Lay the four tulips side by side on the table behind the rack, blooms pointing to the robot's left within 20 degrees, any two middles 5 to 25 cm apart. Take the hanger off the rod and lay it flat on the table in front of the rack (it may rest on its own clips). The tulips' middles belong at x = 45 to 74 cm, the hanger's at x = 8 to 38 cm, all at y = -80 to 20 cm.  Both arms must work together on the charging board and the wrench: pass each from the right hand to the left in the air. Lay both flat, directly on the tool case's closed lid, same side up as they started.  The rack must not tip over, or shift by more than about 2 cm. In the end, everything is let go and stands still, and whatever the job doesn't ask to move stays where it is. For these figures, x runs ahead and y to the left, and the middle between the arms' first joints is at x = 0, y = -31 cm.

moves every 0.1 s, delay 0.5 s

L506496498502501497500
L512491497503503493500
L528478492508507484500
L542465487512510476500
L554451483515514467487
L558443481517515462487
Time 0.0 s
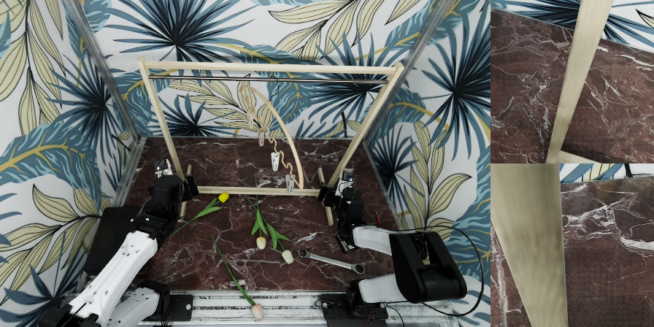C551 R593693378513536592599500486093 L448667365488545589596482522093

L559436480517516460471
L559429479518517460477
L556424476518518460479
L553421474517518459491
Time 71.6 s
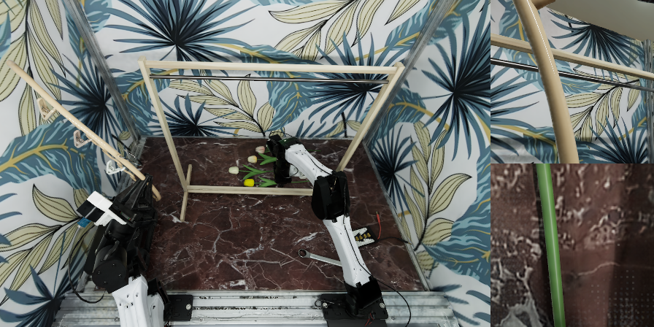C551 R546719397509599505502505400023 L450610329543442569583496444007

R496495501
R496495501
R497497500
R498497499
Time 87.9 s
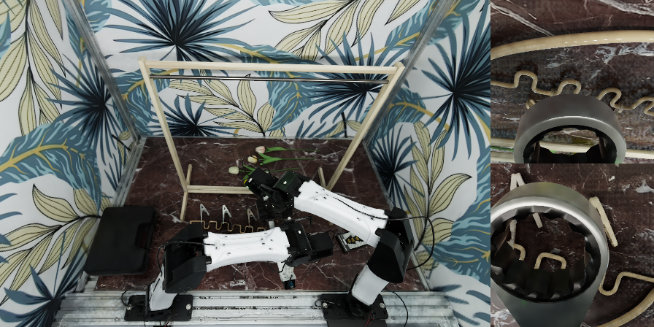C551 R526683341499597523598497519039 L530690321492587548402502480019

R577502488485534503515 L431495507493455492490
R575504487486533503536 L430492505494454491490
R574504487487533504529 L431495503493454491490
R573505487488534504525 L432499500493455492490
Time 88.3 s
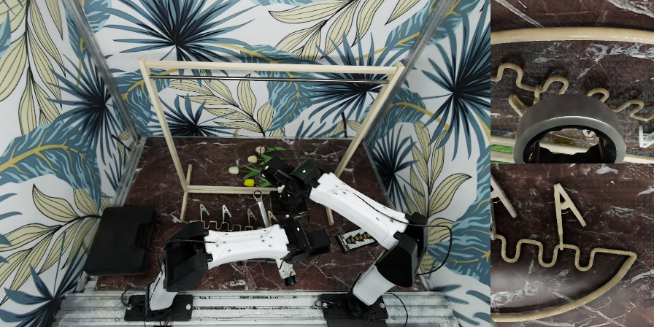C551 R538675341498599517600502502039 L525692323486588546406503466019

R572505487489533504510 L434500498492455493490
R571506488490532504506 L436500496493455493490
R570507488491532505500 L437500495493455492490
R569508489492532505500 L438501494494456492490
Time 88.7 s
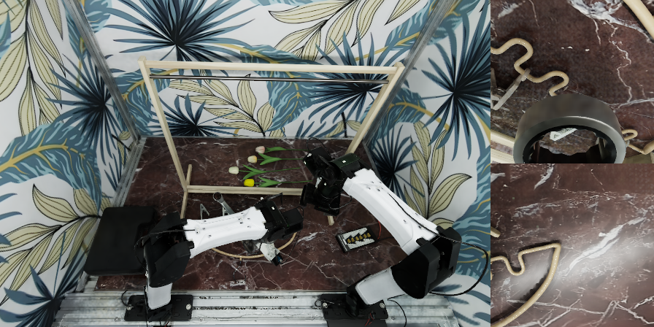C551 R564676342499600506594503465074 L504691330475590535431508428019

R568511489492531506500 L439501493494456492490
R562512490492529506500 L442501492494457492490
R558509492494527506500 L444502491494457491490
R542503496497520505500 L446503491495457491490
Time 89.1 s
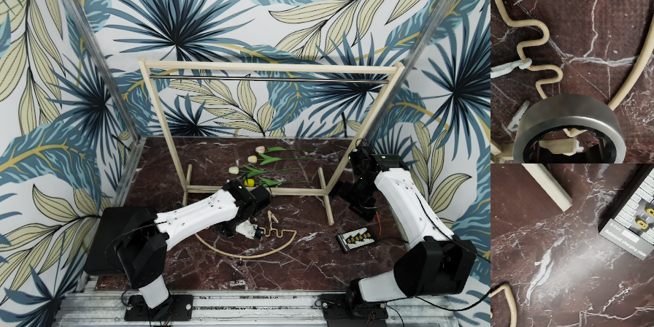C551 R591678342496600499572503431091 L483689335469593520473511404019

R529500497499514504500 L448504491496457490490
R512498498499507503500 L450505491497457490490
R503496499500503502500 L452506493498457489490
R499496500 L454508496499457489490
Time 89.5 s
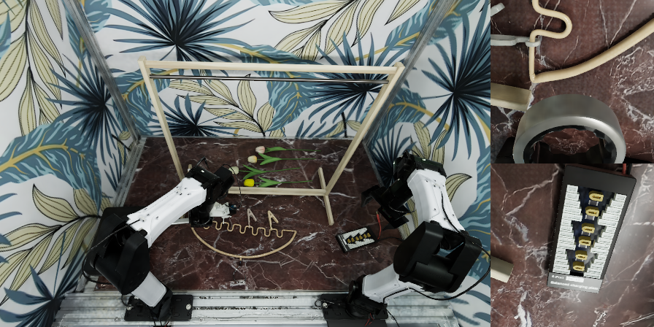C551 R615683339491599495542499409091 L461688338470595505523512403019

R499496499 L456510501501457488490
R499496499 L456515508502457489490
R499496499 L456519516504457489490
R499497499 L460526518504462490490
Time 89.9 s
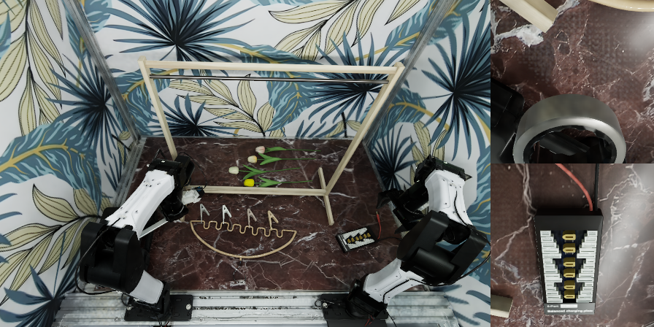C551 R625684338488599495529499404091 L440688340476597493567511426019

R499498497 L465530518504467490490
R498499497498502501500 L481531513503478491490
R498500497 L493530510502487492490
L504521506502495493490
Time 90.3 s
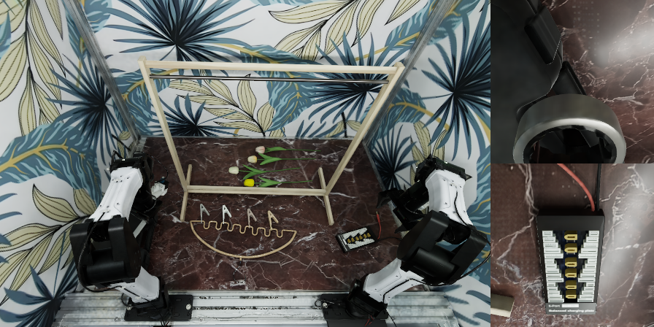C551 R625684339488599496529499404091 L420691339487598485594508467019

L511518501500498493490
L513514497498499492490
L513511496498500492490
L513509497498500492526
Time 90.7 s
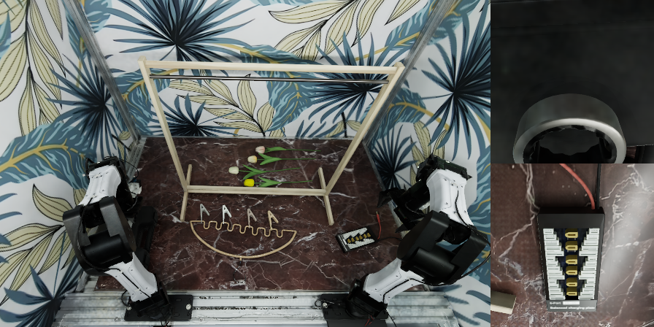C551 R625683338487599496528499404091 L405699342494599484600506500019

L513509497498500493526
L513509497498500493522
L513509497498500492500
L512508497498500493500
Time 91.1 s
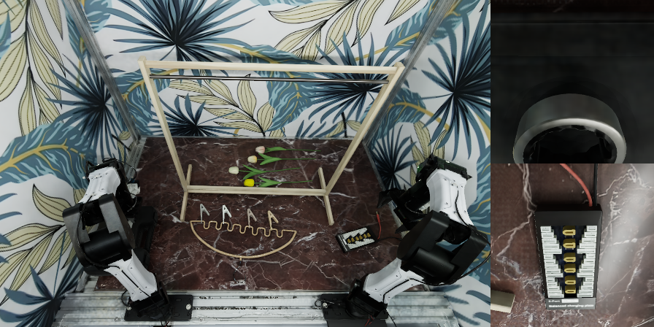C551 R625683338486599495527499404091 L404702343495599486600506502019

L510507498498500494500
L507504499499500496500
L503502499
hold
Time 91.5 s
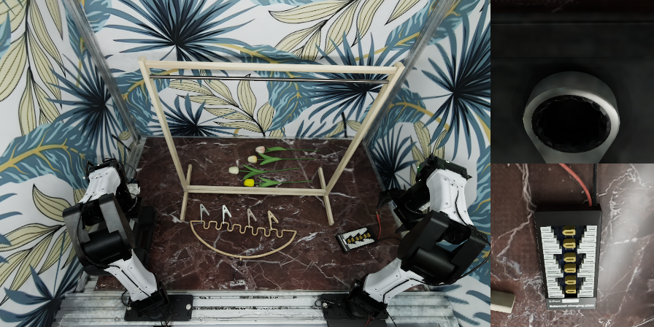C551 R625683338486599495527499404091 L405702343495599485600505503044

hold
hold
hold
R505510507503500498500 L500492500
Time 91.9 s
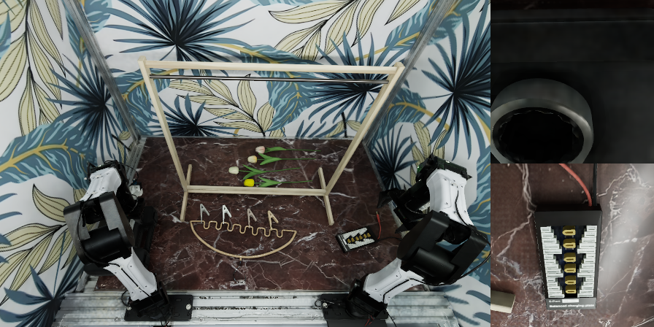C551 R625683338486599495527499404091 L407704343501599484600499503044

R509519514506499496500 L501485500499500500500
R509542518506499496500 L501469500498500500500
R509560519506499496500 L501454502
R504571515505500497500 L500456504
R501573512504500498500 L501464502
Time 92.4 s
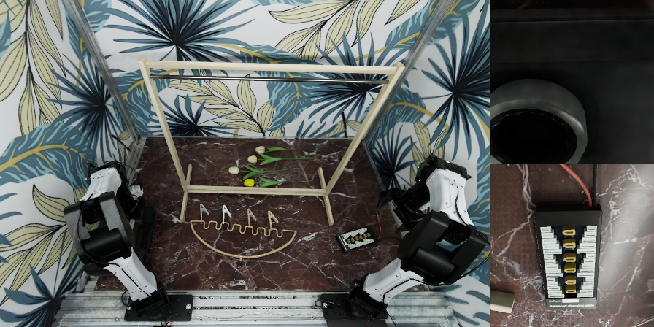C551 R625683338486599495527499404091 L407704342502599484600499503044

R498561508504500498500 L501478500500500500500
R496551505503500499500 L500487502
R496533503502500499500 L500493502
R496521501501500500500 L499494504
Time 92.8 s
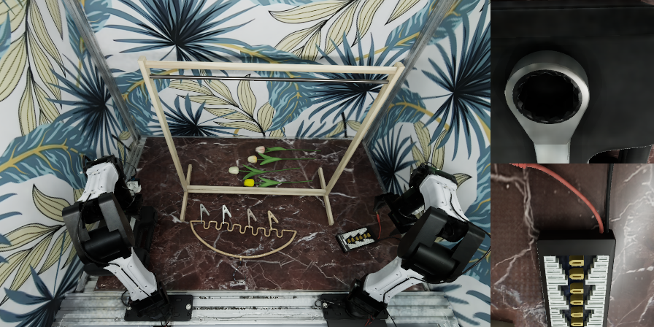C551 R626693340488599497527500404091 L407698343502598483600498503044

R497510501 L499495504
R497506499 L499496505502500502500
R496505498500499500488 L499496505503500502500
R496504498500499500488 L499496505503500502500
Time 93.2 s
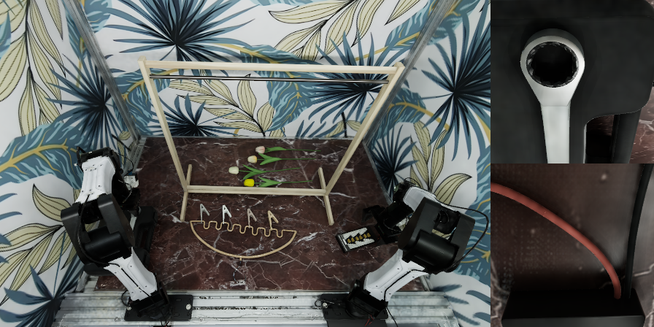C551 R624715338486599494527498404091 L407691343502598482600498503044

R496503498500499501493 L498496505502500502500
R497503498 L498496504
R497503498 L498496504
R498503498 L499498501
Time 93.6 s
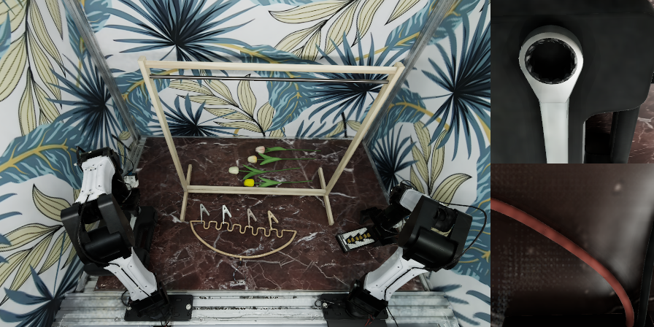C551 R624718339487599495527498404089 L407690343503598482600498503044

R498502499500500500460
R499501500500500500460
R500500501500500500460
R500500501500500500460
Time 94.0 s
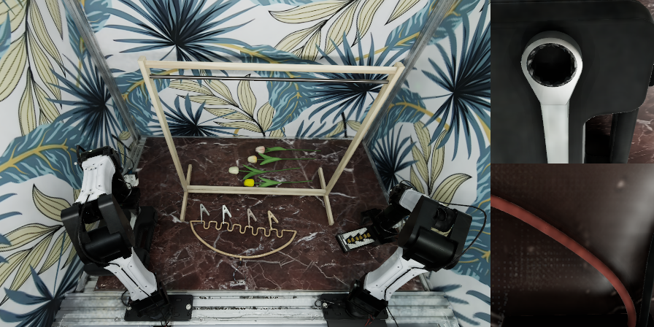C551 R623718339487599495527498404080 L407690344502598483600498503044

R500500501500500500460
hold
hold
hold
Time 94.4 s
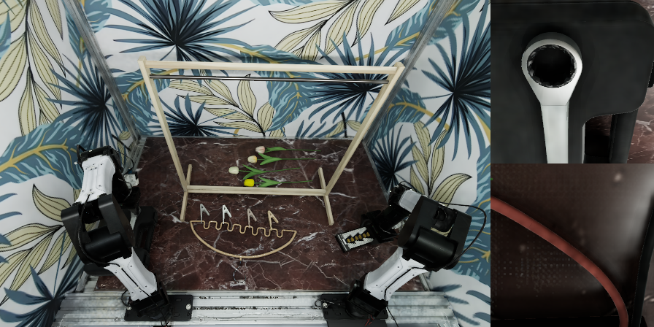C551 R623719338486599494527498404067 L407690344502599483600499503044

hold
R499495500 L507498497500506501500
R499489499 L514497494499512501500
R492476497498497501490 L533495486497528503500
R484462494497495501490 L547496478494541505500
R468450495499488500490 L559496472493553506500
R455444493500483499490 L562495471492558507500
R442448493501477497490 L561496471493558508500
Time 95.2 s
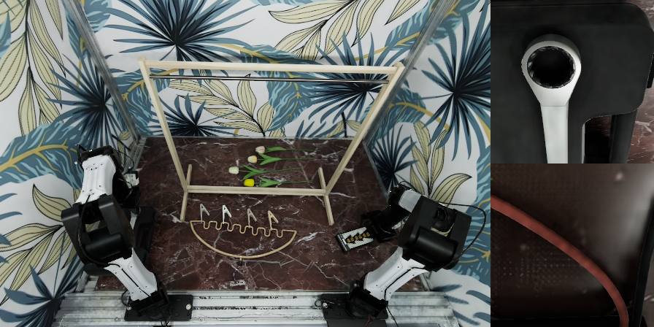C551 R623719338486599494527498404067 L408689345501599484600499501044

R436455494502475496490 L560497471493558508500
R434462495504473494490 L559499471493557508526
R435466497506472493490 L558499471494556509526
R436468501509471492490 L557499471495556510536
